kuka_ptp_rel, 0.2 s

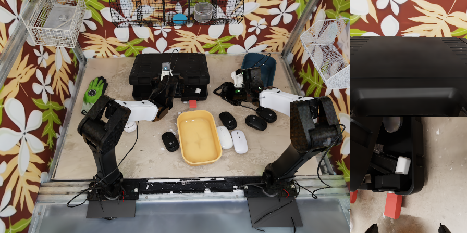R joints 10 94 52 -5 -28 36, 390 -148 99, 50 57 -65, -5 -73 -68, 56. L joints -37 104 55 28 -32 -13, 449 79 150, 95 -5 -30, -5 -100 2, 87. Camera -186 44 869, 52 1 -86, -2 -100 -2

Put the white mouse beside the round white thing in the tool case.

R: PTP_REL {A1 -0.01, A2 0.04, A3 0.00, A4 0.07, A5 0.00, A6 0.00}
R: GRIP(54.8)
L: PTP_REL {A1 -0.88, A2 3.10, A3 -4.42, A4 8.99, A5 -1.15, A6 0.71}
L: GRIP(95.0)
